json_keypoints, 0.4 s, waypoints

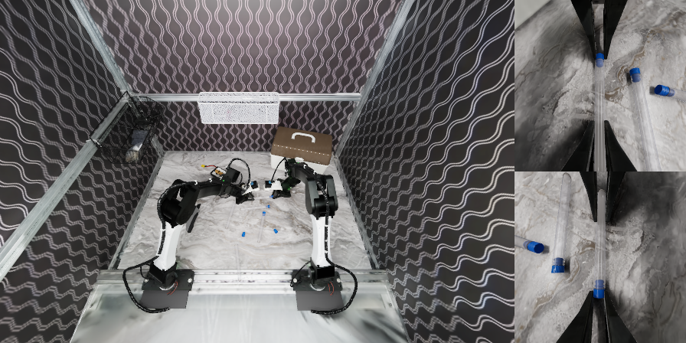R 404 -152 17, -8 55 -83, 99 13 0, 14. L 390 -30 16, 8 -72 -69, -99 -11 1, 13. Camera -135 -57 891, 63 0 -78, 0 -100 0
{"right": {"points": [413.2, -218.1, 116.6, 387.4, -154.6, 16.6, 420.8, -150.1, 16.5]}, "left": {"points": [380.8, 55.7, 98.9, 373.4, -32.0, 15.7, 406.3, -28.2, 15.4]}}

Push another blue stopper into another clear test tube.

{"right": {"points": [414.0, -214.5, 116.0, 393.8, -149.6, 16.7, 413.6, -146.6, 16.6]}, "left": {"points": [380.4, 56.3, 97.2, 379.6, -30.5, 13.8, 399.5, -28.3, 13.6]}}
